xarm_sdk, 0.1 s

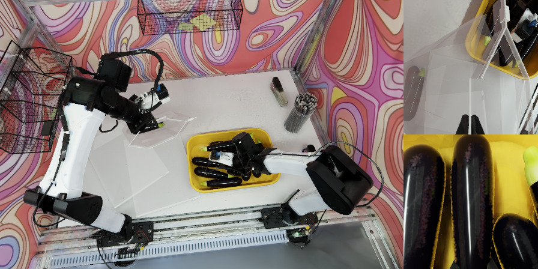R 225 -82 19, 26 59 -77, 96 -25 13, 21. L 274 142 305, 19 -43 -88, -91 -42 1, 1. Camera -114 14 865, 50 -3 -86, -10 -99 -3
right.set_servo_cartesian([225.4, -81.8, 19.4, 170.1, -38.7, 81.8])
right.set_gripper_position(200)
left.set_servo_cartesian([274.2, 142.5, 304.7, 179.5, -28.3, -64.9])
left.set_gripper_position(11)

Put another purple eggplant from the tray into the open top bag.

right.set_servo_cartesian([218.8, -85.0, 25.6, 172.5, -37.6, 80.3])
right.set_gripper_position(97)
left.set_servo_cartesian([274.1, 142.2, 304.8, 179.5, -28.3, -64.9])
left.set_gripper_position(0)
